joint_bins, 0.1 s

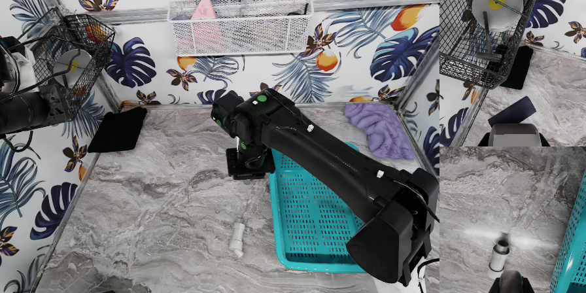R joints 44 123 124 -84 1 35, 315 0 170, 9 8 -99, 15 -99 -7, 16. L joints 9 76 100 -61 -9 -5, 338 386 392, 75 29 -60, 34 -94 -3, 31. Camera 0 -4 692, 61 12 -78, 8 -99 -9

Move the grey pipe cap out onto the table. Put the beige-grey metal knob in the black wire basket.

130 133 132 129 128 130 0 132 131 131 131 131 129 0
